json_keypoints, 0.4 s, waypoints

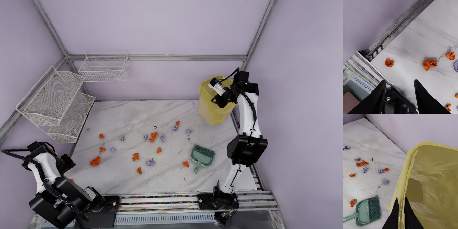R 450 -307 307, 53 42 -74, 70 -70 10, 7. L 141 470 120, 13 15 -98, 74 -67 0, 52. Camera -130 -48 897, 63 -3 -78, -3 -100 2
{"right": {"points": [386.7, -357.1, 396.0, 440.2, -297.4, 305.6, 459.4, -316.6, 308.5]}, "left": {"points": [125.4, 452.2, 237.7, 167.8, 446.3, 120.0, 114.6, 494.1, 120.2]}}

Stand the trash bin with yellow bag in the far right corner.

{"right": {"points": [382.6, -370.2, 393.3, 435.8, -308.2, 304.9, 450.3, -322.0, 306.2]}, "left": {"points": [125.3, 452.0, 237.5, 168.0, 445.8, 119.9, 114.4, 494.1, 120.0]}}
